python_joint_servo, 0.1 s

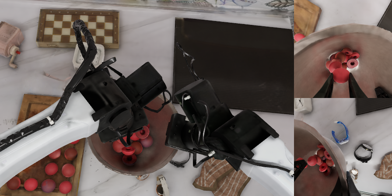R joints 33 72 59 -54 -3 47, 232 -138 160, 30 26 -92, -18 -93 -32, 8. L joints -54 110 100 -67 -4 -74, 256 -24 160, 19 -13 -97, 34 -92 19, 29. Camera -4 -7 863, 42 -9 -90, -4 -100 8
right.servo_j([0.576, 1.251, 1.024, -0.938, -0.049, 0.824])
right.gripper.move(0.008)
left.servo_j([-0.937, 1.912, 1.747, -1.175, -0.066, -1.300])
left.gripper.move(0.029)

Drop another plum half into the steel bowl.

right.gripper.move(0.000)
left.servo_j([-0.937, 1.906, 1.742, -1.173, -0.062, -1.293])
left.gripper.move(0.028)
